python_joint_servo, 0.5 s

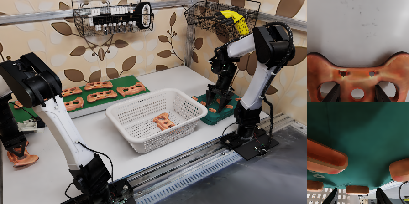R joints -14 78 44 -71 -23 57, 156 -271 73, -13 45 -88, -96 -28 0, 52. L joints 29 118 87 -61 2 109, 327 493 39, 0 -3 -100, -98 -19 1, 43. Camera -474 383 634, 74 -42 -52, -49 -87 -1
right.servo_j([-0.246, 1.355, 0.773, -1.245, -0.406, 1.002])
right.gripper.move(0.052)
left.servo_j([0.515, 2.059, 1.515, -1.065, 0.031, 1.909])
left.gripper.move(0.043)

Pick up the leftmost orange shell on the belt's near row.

left.servo_j([0.515, 2.059, 1.515, -1.072, 0.031, 1.909])
left.gripper.move(0.062)
